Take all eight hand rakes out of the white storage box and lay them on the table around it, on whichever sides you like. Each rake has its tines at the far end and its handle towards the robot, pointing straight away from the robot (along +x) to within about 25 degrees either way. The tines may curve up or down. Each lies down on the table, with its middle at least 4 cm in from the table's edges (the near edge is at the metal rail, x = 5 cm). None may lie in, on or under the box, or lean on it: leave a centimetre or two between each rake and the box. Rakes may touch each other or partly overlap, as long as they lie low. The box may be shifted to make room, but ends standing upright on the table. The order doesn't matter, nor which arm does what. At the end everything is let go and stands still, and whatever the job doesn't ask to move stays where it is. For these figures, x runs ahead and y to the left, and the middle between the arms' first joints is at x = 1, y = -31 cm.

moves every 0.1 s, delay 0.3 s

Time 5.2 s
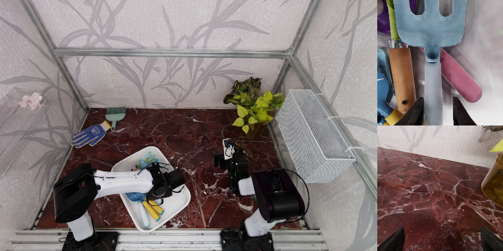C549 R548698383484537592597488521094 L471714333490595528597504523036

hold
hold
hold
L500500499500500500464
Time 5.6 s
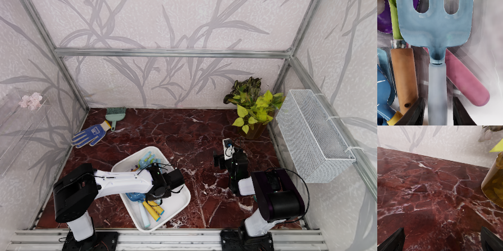C549 R548698383484537592597488521094 L471715333489596528597505523036

L500500499500500500464
L499500499500500500479
L499500499500500500478
L499496499500500500478
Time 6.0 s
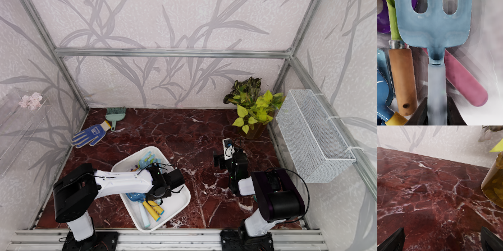C549 R548698383484537592597488521094 L471715333489595528597504523022

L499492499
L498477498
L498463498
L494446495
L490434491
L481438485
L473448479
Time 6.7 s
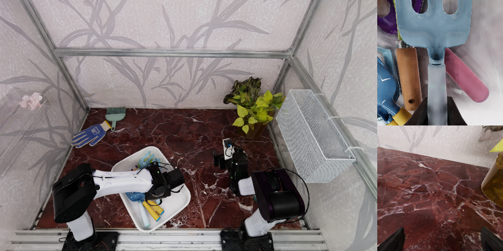C549 R548698383484537592597488521094 L470709333488596527597506522022

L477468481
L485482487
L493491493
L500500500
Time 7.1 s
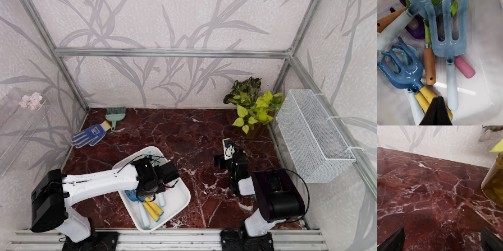C549 R548698383484537592597488521094 L465693329491595529597503523000

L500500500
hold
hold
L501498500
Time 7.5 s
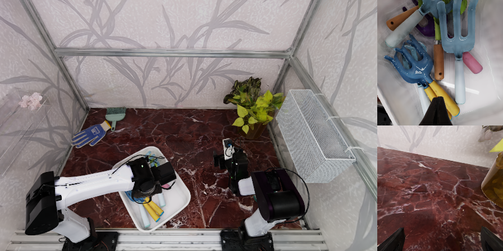C549 R548698383484537592597488521094 L464693328489596527597505523000

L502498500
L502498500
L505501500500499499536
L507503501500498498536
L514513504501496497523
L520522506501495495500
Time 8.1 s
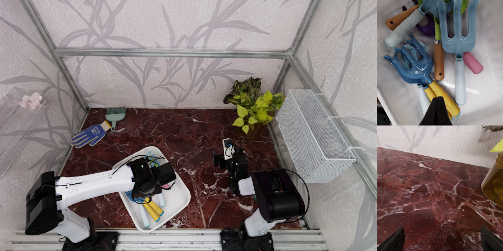C549 R548698383484537592597488521094 L463693328489596527597505523013

L523532508501494495500
L523538509501494494500
L520537509501495494500
L516533510502496494500
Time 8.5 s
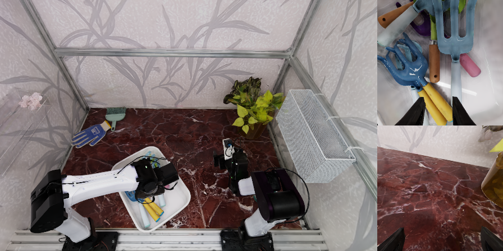C549 R548698383484537592597488521094 L467699330490596528596503527035

L512524509502497495500
L509518509501498496500
L505512507501498497500
L502509505
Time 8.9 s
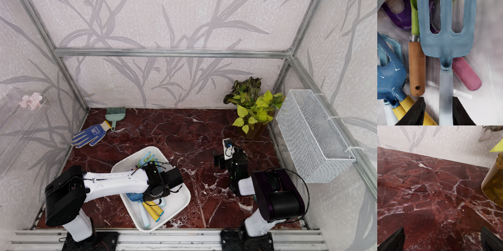C549 R548698383484537592597488521094 L471710332491596528595500530035

L501505502
L501504502
L500503501
L499503501
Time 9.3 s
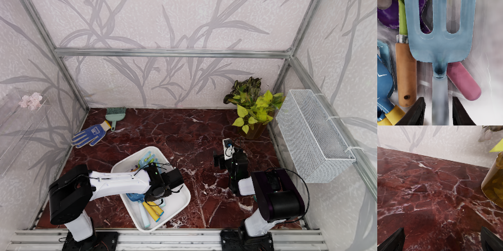C549 R548698383484537592597488521094 L472712333493595529595498531035

L499503500
L499503500
L499502500
hold
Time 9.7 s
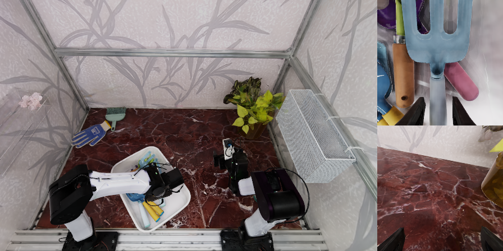C549 R548698383484537592597488521094 L472712333493595529595497531035

hold
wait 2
L500500500500500500464
L501500500500500500464
L501500501500500500480
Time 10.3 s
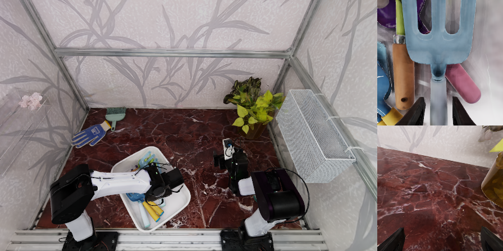C549 R548698383484537592597488521094 L472713333493596529595498532035

L502500501500500500480
L502496501500500500480
L501492501
L501477500
L502463500
L497446497
L491435493
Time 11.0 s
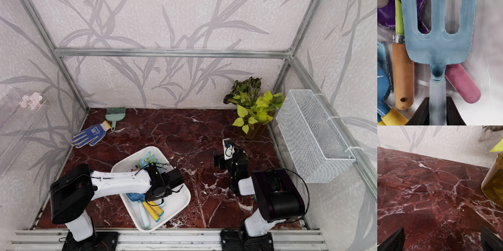C549 R548698383484537592597488521094 L472713333492596528595498532021

L480438485
L473448479
L476468482
L485481488
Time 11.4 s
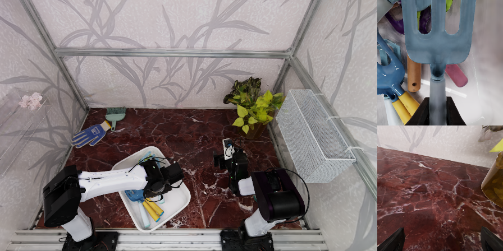C549 R548698383484537592597488521094 L471698333495596529594495533021

L493490493
L498492496
L500492497
L501492497
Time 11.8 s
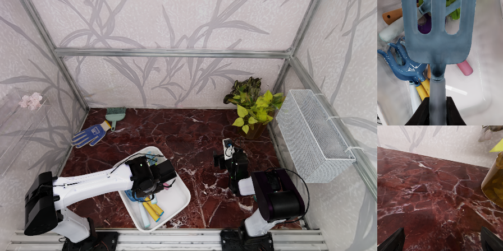C549 R548698383484537592597488521094 L465692329493596528594497533021

L501492498
L501492500
L501493502
L502495502
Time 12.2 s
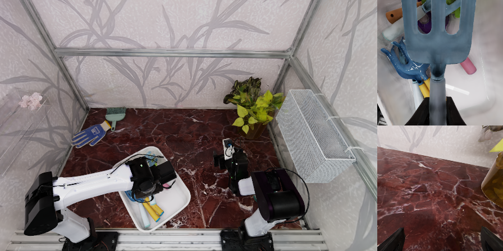C549 R548698383484537592597488521094 L465692328492596527595499533021

L501498501
hold
hold
hold
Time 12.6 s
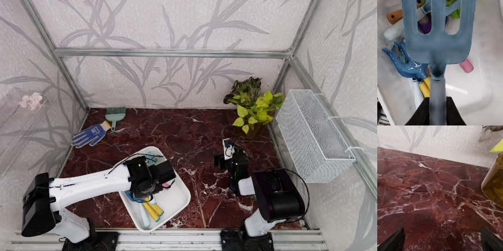C549 R548698383484537592597488521094 L465690328494596528595497532021

L505501503500501500490
L510501505499502500490
L528501512498506500490
L542504518497509501490
L555508522495512501490
L561510523494513500490
L564509523494514499490
